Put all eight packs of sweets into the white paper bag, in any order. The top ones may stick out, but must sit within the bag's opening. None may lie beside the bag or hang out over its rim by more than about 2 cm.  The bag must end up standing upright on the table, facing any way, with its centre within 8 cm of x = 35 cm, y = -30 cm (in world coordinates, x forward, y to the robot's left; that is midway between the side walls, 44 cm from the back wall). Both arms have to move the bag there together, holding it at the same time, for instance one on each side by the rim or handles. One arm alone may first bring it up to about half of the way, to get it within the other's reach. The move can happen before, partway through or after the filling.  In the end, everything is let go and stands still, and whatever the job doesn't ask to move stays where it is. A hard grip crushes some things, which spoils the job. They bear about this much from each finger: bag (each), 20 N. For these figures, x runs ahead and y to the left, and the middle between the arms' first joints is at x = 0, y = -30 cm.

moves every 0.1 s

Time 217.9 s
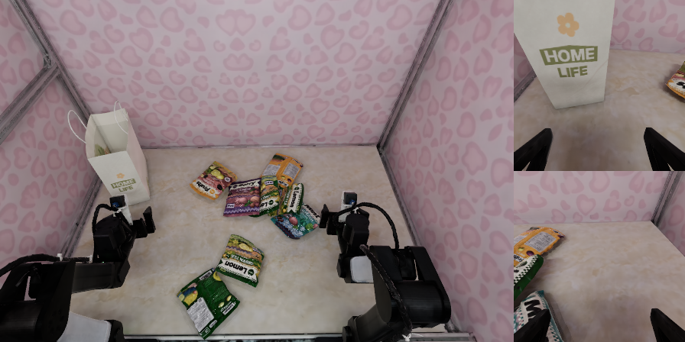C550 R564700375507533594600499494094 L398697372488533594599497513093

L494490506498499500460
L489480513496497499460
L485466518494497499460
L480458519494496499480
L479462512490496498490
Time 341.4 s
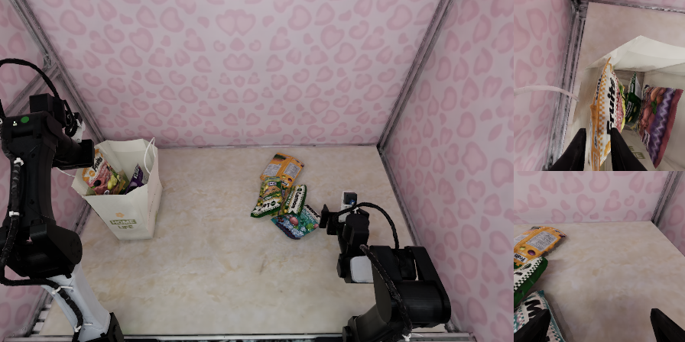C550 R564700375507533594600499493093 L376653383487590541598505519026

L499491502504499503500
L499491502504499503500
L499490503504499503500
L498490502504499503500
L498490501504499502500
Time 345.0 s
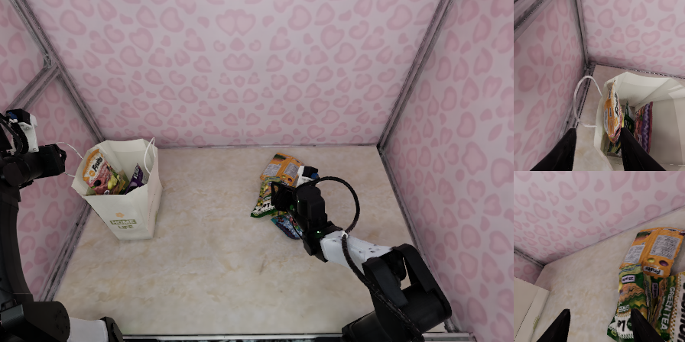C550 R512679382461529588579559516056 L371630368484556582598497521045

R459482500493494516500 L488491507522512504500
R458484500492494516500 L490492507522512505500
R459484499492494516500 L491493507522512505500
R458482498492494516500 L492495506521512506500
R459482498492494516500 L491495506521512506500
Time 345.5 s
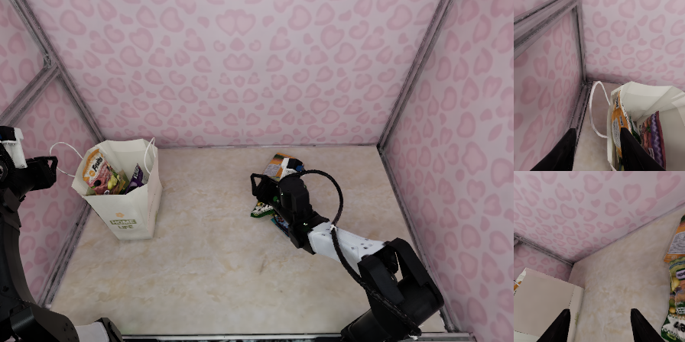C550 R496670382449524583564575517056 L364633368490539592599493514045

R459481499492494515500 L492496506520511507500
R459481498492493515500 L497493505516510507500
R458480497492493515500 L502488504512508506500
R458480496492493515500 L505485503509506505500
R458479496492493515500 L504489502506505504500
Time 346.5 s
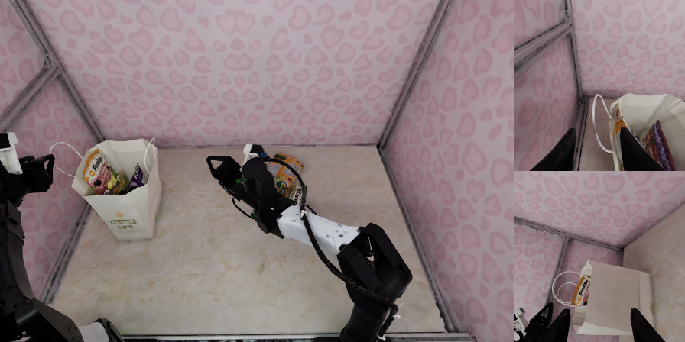C550 R463651380430510570527595513056 L363631370497523597600496504045

R459478495492493515500
R460479494492493514500
R463481494492493513500
R472486495494495510500
R476489496494495508500
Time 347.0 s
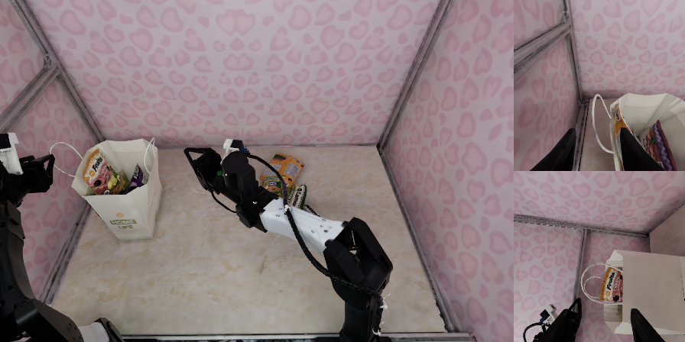C550 R450642378424502565510599508056 L363631370497523597600497504045

R479492497495496507500
R479491498496496507500
R481493496496496506500
R483494497497496505500
R485494497498497504500
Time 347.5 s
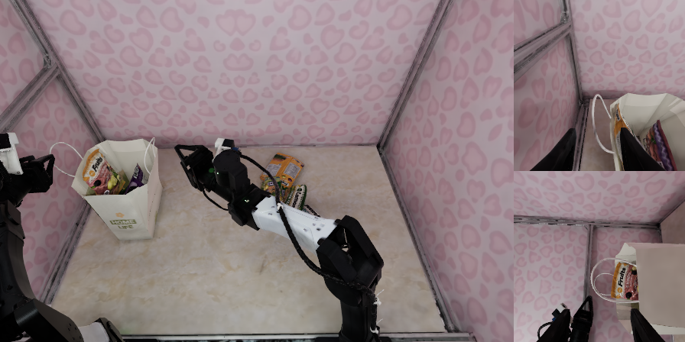C550 R444639377422499562502600504056 L363631370497523597600497504045

R486494498498497504500
R486494497498497503500
R486495498498497503500
R487496498499497503500
R490500498
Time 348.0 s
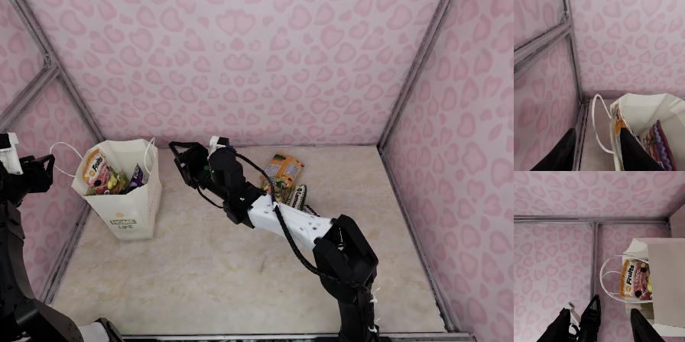C550 R441636377421496561497600502056 L363631370497523597600497504045

R492502498
R493501498
R494500498
R493500498
R494500499
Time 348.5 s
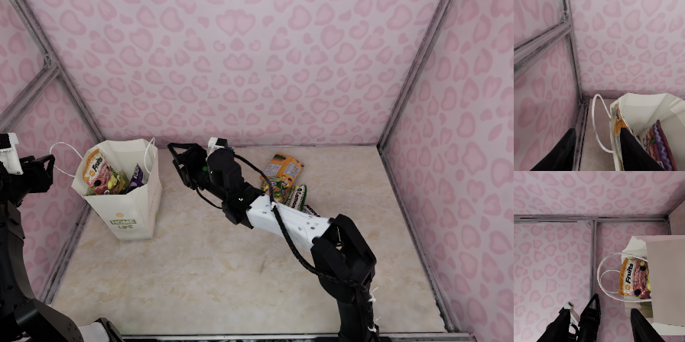C550 R440637376420497560497600501056 L363631370497523597600497504045

R496498499
R499498500
R500497500
R501498500
hold
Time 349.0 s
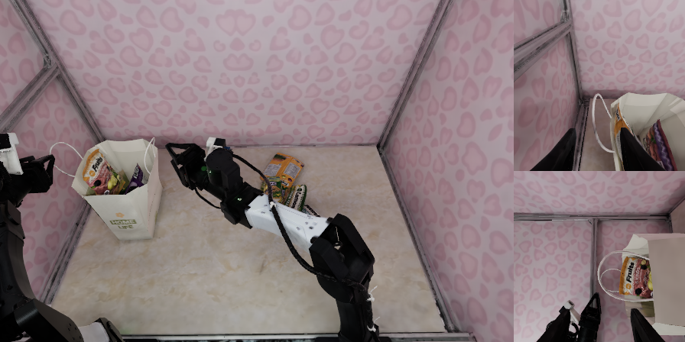C550 R439637376420496559497600502056 L363632370497523597600497504045

hold
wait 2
R488500507 L496505510500502500500
R476500514 L493510519500504500500
R478502513 L493509519500504500500
R478510513497500497500 L494508523501505501500
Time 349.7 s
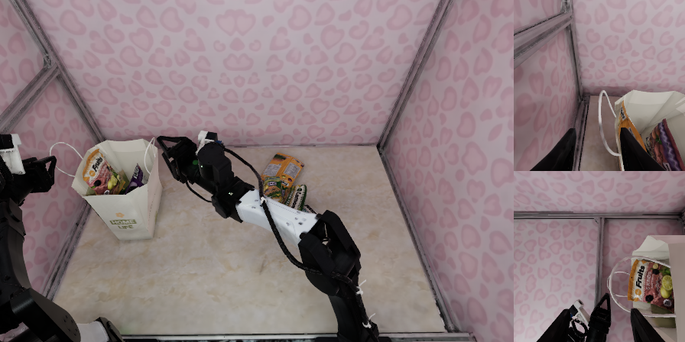C550 R433634380419492559494600504056 L361636373498526596600495504045

R481513513496501496500 L498500523503506502500
R480510515497501496500 L500496524504506503500
R486512510497501496500 L501493520504505503500
R488514509496501496500 L504490519505505504500
R489513509497501496500 L505488519505504504500
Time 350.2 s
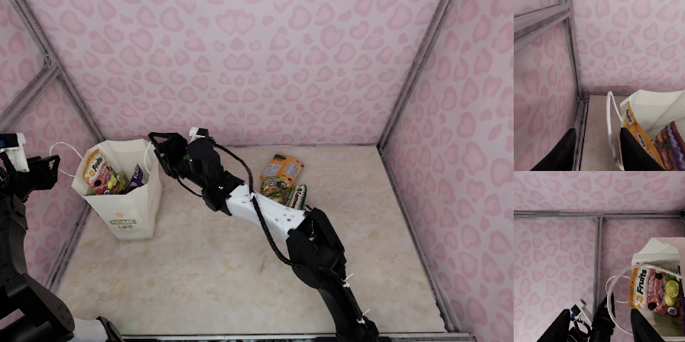C550 R427634384419493558494600504056 L359640378500527596600495502045

R489511509497501496500 L504488519505504503500
R490513508497501496500 L502490518504503503500
R491513507497501496500 L500491516503502502500
R491513507497501496500 L501491516503502502500
R491513507497501496500 L501492516503501502500
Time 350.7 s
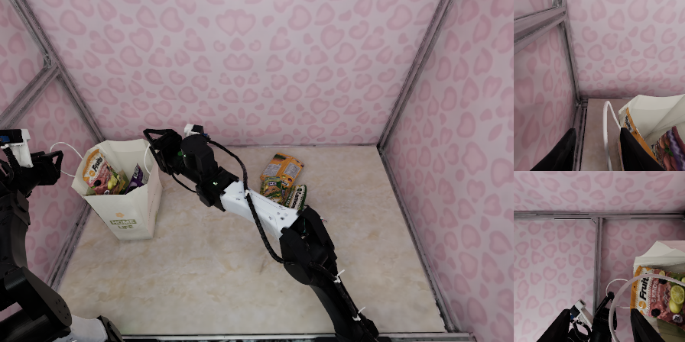C550 R423633386419493558494600503056 L360640382501526597600496500045

R492513506497501496500 L501492515503501502500
R495514504497501497500 L500492513503501502500
R497514503497501497500 L500491511503501502500
R498513502497502497500 L500490510503501502500
R498513503498502497500 L501490509503501501500
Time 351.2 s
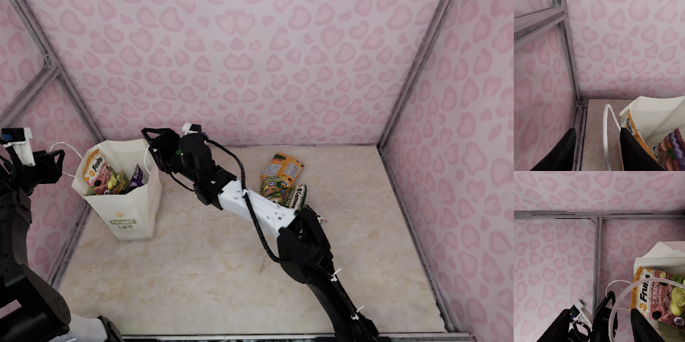C550 R422634387419493558494600503056 L360640383501526597600496500045

R498513503498502497500 L501491509503501501500
R499513503498501497500 L501492509503502501500
R499511503498501497500 L501493507503501501500
R500508502498501498500 L500495504
R500504501 L501497502
